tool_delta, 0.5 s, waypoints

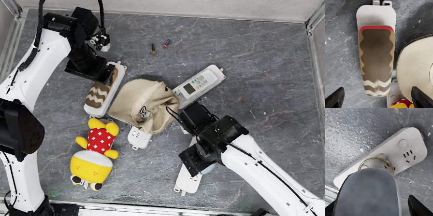R 117 742 122, 0 100 -1, 85 0 53, 88. L -208 730 369, 10 99 -4, 92 -10 -37, 94. Camera 841, 0 94 34, 100 0 0

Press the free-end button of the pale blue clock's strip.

R499500505500500499501 L500500500500500500501
